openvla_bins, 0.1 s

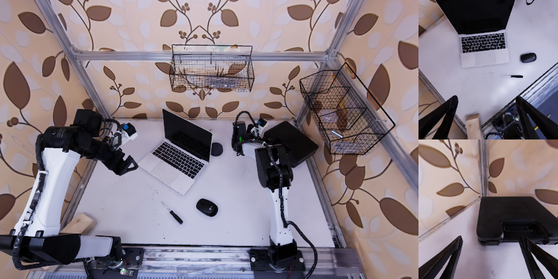R 286 -27 1037, 82 -25 52, 54 64 -55, 90. L -294 69 714, 31 30 90, 75 50 -43, 93. Camera 888, -1 -63 -77

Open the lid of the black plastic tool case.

131 127 132 134 132 124 249 128 128 128 128 128 128 255
